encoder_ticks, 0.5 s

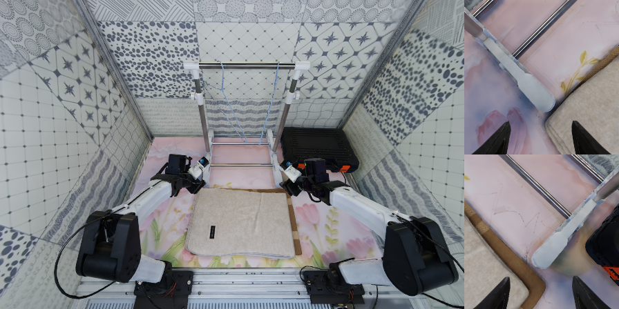R joints 12 84 48 -11 -13 -31, 371 -185 107, 58 36 -73, 67 -71 19, 61. L joints -8 87 53 -19 14 35, 380 212 102, 52 -34 -78, -69 -71 -15, 61. Camera -42 61 799, 63 0 -78, 0 -100 0
2180,3001,2591,1918,1898,1697,61,1955,3043,2654,1835,2211,2448,61

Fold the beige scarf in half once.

2268,3145,2791,1647,1893,1528,51,1892,3197,2861,1579,2223,2689,51
